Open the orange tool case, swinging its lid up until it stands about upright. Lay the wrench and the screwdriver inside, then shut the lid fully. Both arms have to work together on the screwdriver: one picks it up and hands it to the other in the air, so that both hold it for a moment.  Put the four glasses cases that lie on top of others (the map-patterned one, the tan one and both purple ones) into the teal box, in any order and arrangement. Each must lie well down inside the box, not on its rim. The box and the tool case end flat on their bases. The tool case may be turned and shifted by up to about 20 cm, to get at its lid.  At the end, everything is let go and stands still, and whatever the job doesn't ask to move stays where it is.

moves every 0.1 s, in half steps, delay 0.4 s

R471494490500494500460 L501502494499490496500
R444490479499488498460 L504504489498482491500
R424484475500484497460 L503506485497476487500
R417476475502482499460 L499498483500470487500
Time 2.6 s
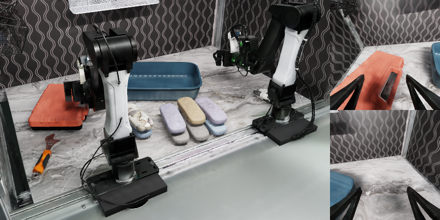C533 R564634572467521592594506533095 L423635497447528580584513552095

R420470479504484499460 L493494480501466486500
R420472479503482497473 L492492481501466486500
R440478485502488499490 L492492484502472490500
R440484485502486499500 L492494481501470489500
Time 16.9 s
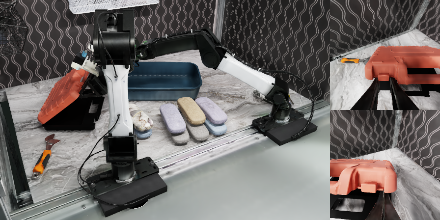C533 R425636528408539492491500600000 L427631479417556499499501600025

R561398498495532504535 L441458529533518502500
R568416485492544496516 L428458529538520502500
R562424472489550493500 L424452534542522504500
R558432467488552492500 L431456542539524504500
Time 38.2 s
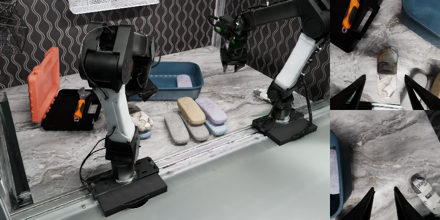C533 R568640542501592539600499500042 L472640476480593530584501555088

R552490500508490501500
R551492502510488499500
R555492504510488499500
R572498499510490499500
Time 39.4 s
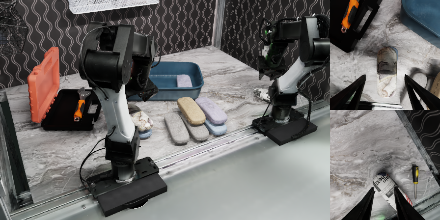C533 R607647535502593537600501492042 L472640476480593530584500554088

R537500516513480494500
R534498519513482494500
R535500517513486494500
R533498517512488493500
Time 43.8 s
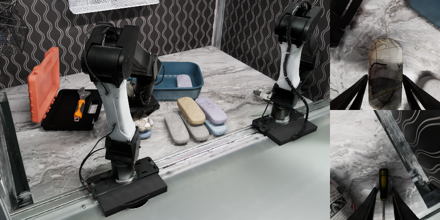C533 R629664534500590543600500500032 L475654475480593530584500555079

hold
hold
R502500499500500500474 L500496500500500500460
R502500499500500500474 L500496500500500500460
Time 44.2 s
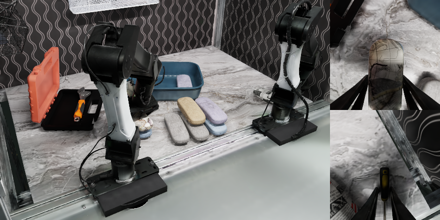C533 R629664534500590543600500500026 L474655475480593530583500556072

R502500499499500498486 L500496500500500500460
R502500499499500498486 L501496502500500500460
R502500499499500498486 L501496502500500500460
L501496502
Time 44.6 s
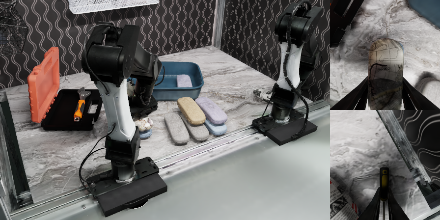C533 R629664534499590543600500500015 L474655475479593530583500556062

L501498504
R502470499 L501468504
R502440499 L501438504
R503410503 L502410509
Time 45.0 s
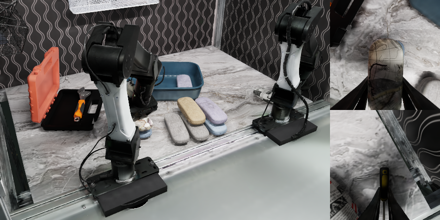C533 R629664534499590543600500500015 L474655474479593529583501556062

R505394506 L499396508
R499428498 L495422504
R491468489495500507490 L492452496
R488496486494500508490 L492478491491502502490
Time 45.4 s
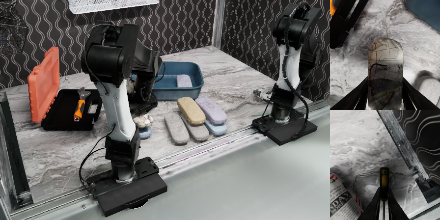C533 R629660533500590543600500500015 L475650476479593530583501556062

R492498494495500507490 L492486494493502501490
R498494501 L493486501
R501492504 L494488505
R504490507 L496488508
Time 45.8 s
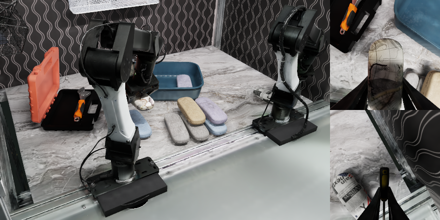C533 R629649534501590544600498500015 L476636479480592532583498556062

R504490507 L498488510
R501494507 L498492507
R498496504 L500496503
hold
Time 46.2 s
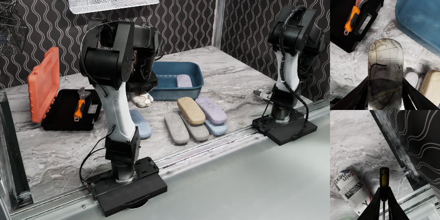C533 R629649533500591542600500500015 L475634479479593531583500556062

hold
hold
hold
hold
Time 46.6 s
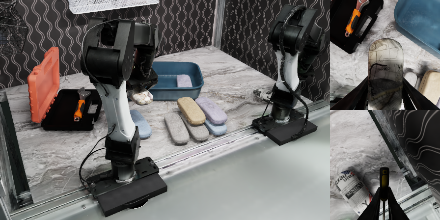C533 R629649534500590543600500500015 L474633480479593530583500556062

hold
hold
hold
hold
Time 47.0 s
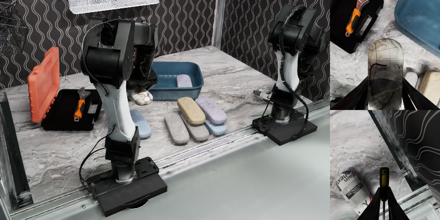C533 R629648534499590543600501500015 L474633480479593530583501555062

hold
R475494495498498507490 L496500532501508502490
R449488488497496513490 L492502562501516502490
R425482482495494519490 L492502587503524500490
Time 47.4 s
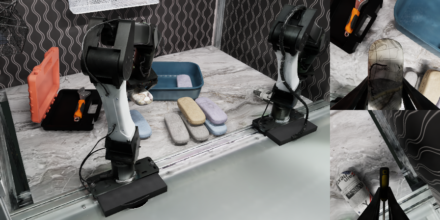C533 R629648534499590543600501500015 L475633480480593530584500555062

R436484486497496518490 L496500571504522499490
R431486480495498522490 L501498572507526499490
R424488478492500525490 L502498577506530501490
R409482475492496528490 L497500593506532501490
R427486478494498524490 L500500575506526501490
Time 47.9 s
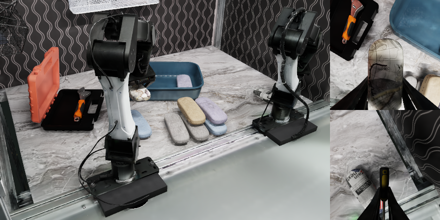C533 R621646533493590542600506504015 L472634490482594530587501549062

R431486477492502525490 L499500574507526499490
R428486476492502525490 L502498577504528499490
R415482477491498526490 L497498593504530499490
R438484482494500521490 L499500574504524499490
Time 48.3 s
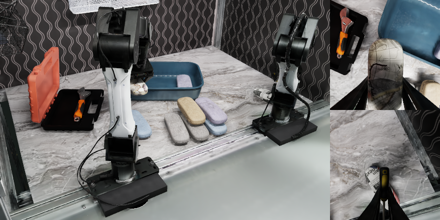C533 R611644531483590540599515508015 L471634500485594532592501540062

R436484480492504522490 L501504570504526499490
R431484480492504525490 L501504570504526499490
R413480477492500528490 L499504587504528499490
R432484481491502523490 L500508565503522500490
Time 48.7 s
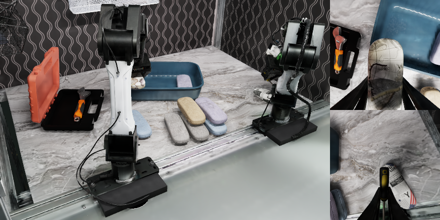C533 R600642528472589537596526511015 L470635512489593534596500529062

R436486483491504523490 L500516562502520499490
R433484483491506523490 L500524565502518499490
R421480483492502525490 L499528579502518499490
R415478485492502528490 L498544572502514499490
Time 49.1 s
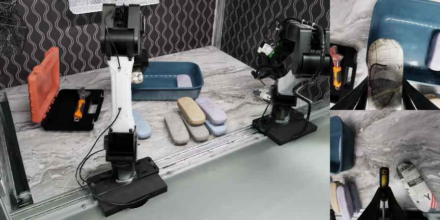C533 R587638525460585533592537515015 L469635525494593537599500517062

R416478490493506529490 L500552560500510497490
R418478493493508529490 L501556548500508497490
R417480494493508529490 L502550540
R418484495493508529490 L503546531506504498490
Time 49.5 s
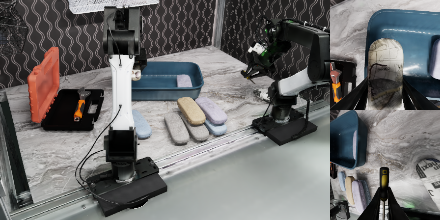C533 R577636521451583527587546516015 L467639535495593538599501510062

R415484495495508528490 L503544526506502498490
R439490504497510521490 L504534520506500498490
R439488502498510523490 L505542512
R435490497499510524490 L505550506
